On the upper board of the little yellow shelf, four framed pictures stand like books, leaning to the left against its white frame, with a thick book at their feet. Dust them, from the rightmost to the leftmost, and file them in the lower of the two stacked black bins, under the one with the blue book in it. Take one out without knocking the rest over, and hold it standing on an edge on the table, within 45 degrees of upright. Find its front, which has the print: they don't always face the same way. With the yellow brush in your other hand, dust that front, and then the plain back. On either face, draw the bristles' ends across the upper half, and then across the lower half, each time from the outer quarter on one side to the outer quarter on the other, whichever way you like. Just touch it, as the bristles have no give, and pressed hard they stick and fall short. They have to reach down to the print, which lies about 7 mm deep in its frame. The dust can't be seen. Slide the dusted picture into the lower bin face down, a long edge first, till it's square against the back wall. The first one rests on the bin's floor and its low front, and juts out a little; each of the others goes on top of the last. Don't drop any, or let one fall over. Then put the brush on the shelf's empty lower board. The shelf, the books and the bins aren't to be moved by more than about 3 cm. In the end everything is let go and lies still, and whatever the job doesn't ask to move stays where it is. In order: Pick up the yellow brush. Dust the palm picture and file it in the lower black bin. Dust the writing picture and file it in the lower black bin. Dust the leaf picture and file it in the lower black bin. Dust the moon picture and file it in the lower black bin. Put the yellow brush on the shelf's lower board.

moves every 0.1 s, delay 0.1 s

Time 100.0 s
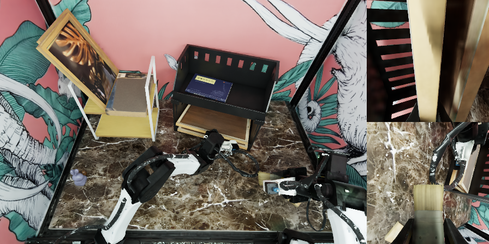C550 R582672335464578551495444582037 L538695402528532590489595470014

L508512503495504501514
L504508500488504504514
L502507496482503505520
L500504492478503505508
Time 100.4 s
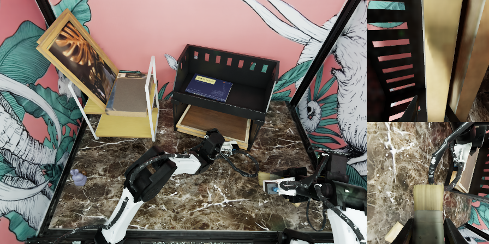C550 R582672335464578551495444582037 L538696403527535590487594468029

L495512477478503506500
L492518464479503508500
L491512460486502505500
L490508460492501503500
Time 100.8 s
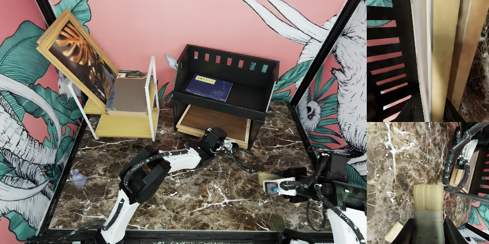C550 R582672335464578551495444582037 L536695400525549584483587454034

L492503462494501502500
L494496467495501501500
L488491472495500496500
L480492473495499494500
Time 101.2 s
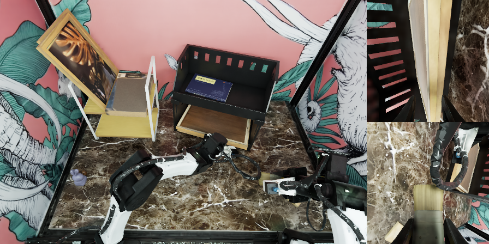C550 R582672335464578551495444582037 L533691390525550583483586453034

L472493474494499489500
L469492477494498485500
L469489481495498480500
L468487486495498478500
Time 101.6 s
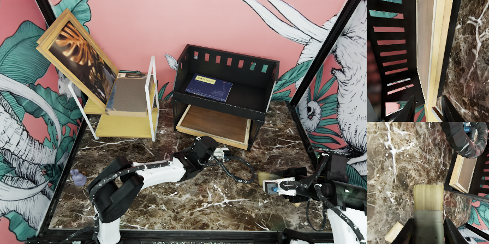C550 R582672335464578551495444582037 L523685383526548583492587452034

L477492490495499480500
L479493490495500480500
L478494489495500480500
L478497489494500482500
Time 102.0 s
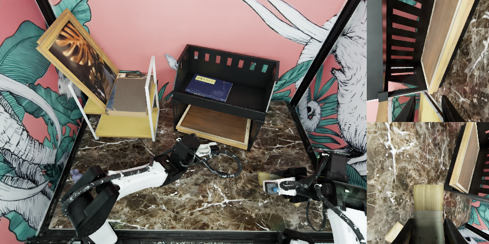C550 R582672335464578551495444582037 L512678380530542586512587453034

L475493491495499481500
L475491492495499480500
L476495491495500481500
L475495492495500481500
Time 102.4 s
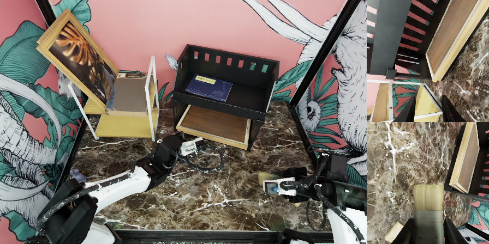C550 R582672335464578551495444582037 L500671379531537588531584454034

L475494493495500481500
L477496494495500482500
L476495495495500482500
L476496495494500482500
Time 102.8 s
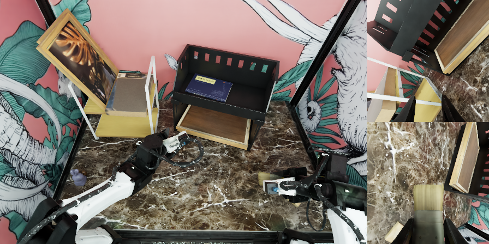C550 R582672335464578551495444582037 L487664378530529591548577459034

L476498495494500483500
L476498496494500483500
L476501496493501483500
L477505498492501484500
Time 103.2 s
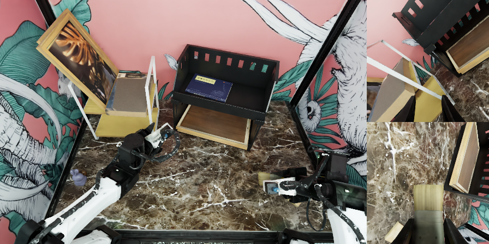C550 R582672335464578551495444582037 L475656378528520594565569466034

L477505499492501483500
L478505499492501483500
L479506500492502483500
L478504502492502483500
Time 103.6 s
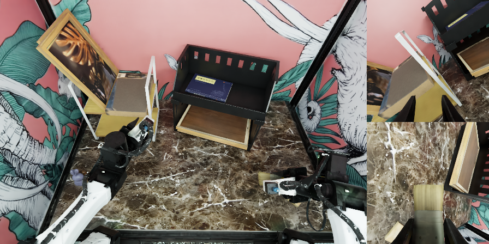C550 R582672335464578551495444582037 L462649379523513597578557474034

L478502504492502482500
L479500505493502482500
L480493506495502482505
L479486508497502481505
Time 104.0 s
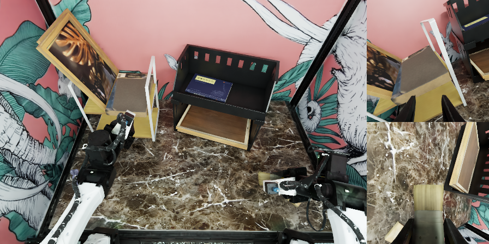C550 R582672335464578551495444582037 L450647380517512598587544480035

L479485509497503481500
L478486511497503480500
L478490513496503480500
L479493514495503480500
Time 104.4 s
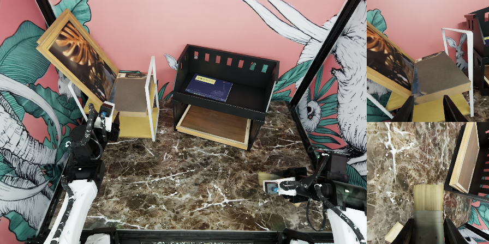C550 R582672335464578551495444582037 L438639382511505599595530488039

L478491515496504479500
L477490516496504479500
L478491517496504479500
L478491518496504479500
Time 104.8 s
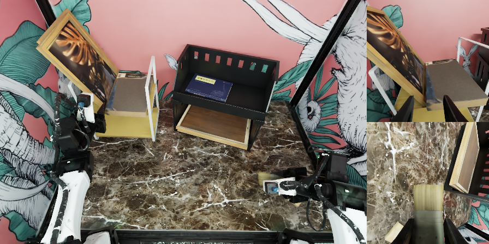C550 R582672335464578551495444582037 L426632385506502600599513494039

L477491519496504478500
L478494518496505479500
L477496519495505477500
L477498520495505477500
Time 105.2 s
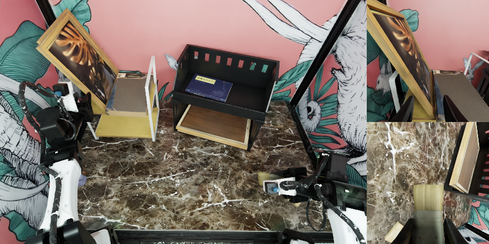C550 R582672335464578551495444582037 L415624389502498600600496498039

L481499519495505479500
L484502518495506480500
L488505516494506482500
L489507515494506484500
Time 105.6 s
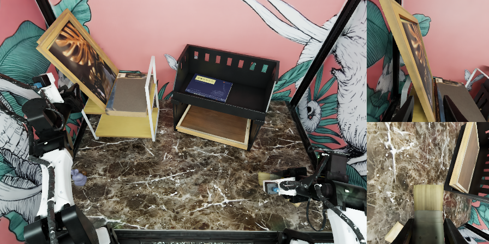C550 R582672335464578551495444582037 L407619392499497600598479500039

L492509514494506486500
L496512513494506488500
L497514512494506489500
L497514512494506490500
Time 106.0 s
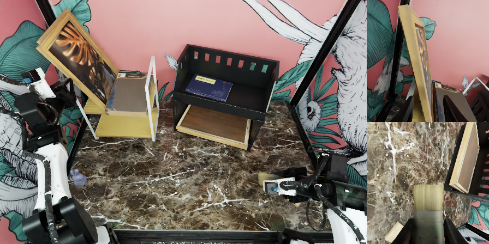C550 R582672335464578551495444583037 L403616394499496600595470500039

L496513512494506491500
L496512513494506491500
L496513512494506491500
L497514512494506492500
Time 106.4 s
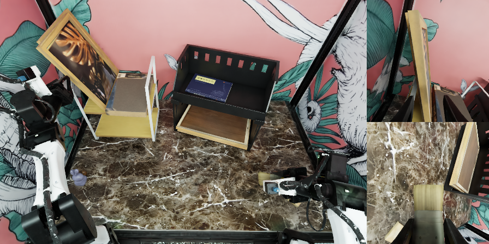C550 R582672335464578551495444583037 L400615395498496600593464500039

L499517510494506494500
L502517510494506495500
L503518509494506495500
L503517509494506496500
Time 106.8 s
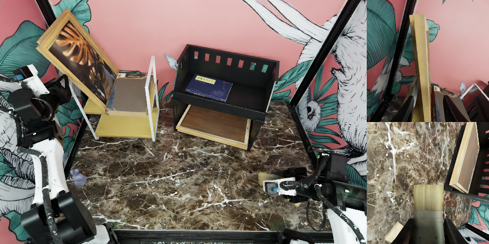C550 R582672335464578551495444583037 L399614396498496600593462500039

L503517509494506496500
L503517509494506496500
L502516508495505497500
L502511505497503498500
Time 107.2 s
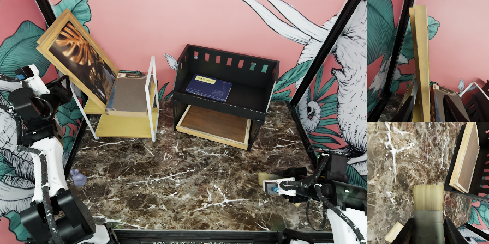C550 R582672335464578551495444583037 L400617397501499600592460499039

L502504502
hold
L501498499
hold
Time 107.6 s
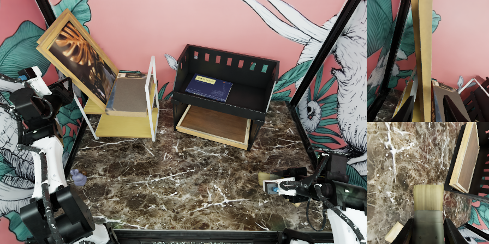C550 R582672335464578551495444583037 L400619398503501600591458498039

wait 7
L499496508
L498494516503499501500
L497493527503499501500
L498496535
L498500535
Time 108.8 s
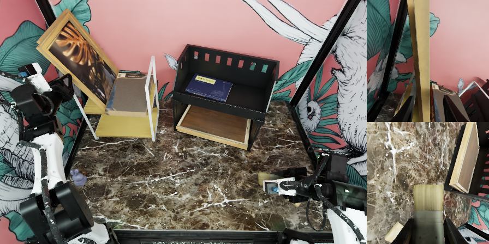C550 R582672335464578551495444583037 L400617402503500600591459497039

L498500531
L498500522500498500489
L498499516501499500489
L499500509500499500465
